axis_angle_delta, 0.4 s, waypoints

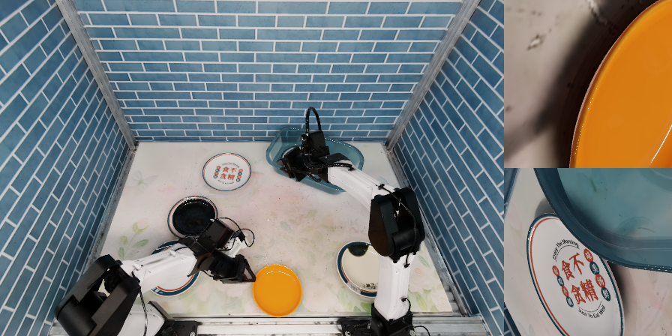R 506 -59 143, 52 54 -66, -49 -45 -75, 24. L 140 62 49, -14 -68 -72, -15 -70 70, 32. Camera -121 60 890, 63 -1 -77, -1 -100 1

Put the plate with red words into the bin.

right position: -2.0 7.9 0.9; rotation: 0.08 -0.37 -0.92 7.2; gripper: 2.7
left position: 0.0 0.0 0.0; rotation: 0.80 0.24 0.55 0.1; gripper: 3.2
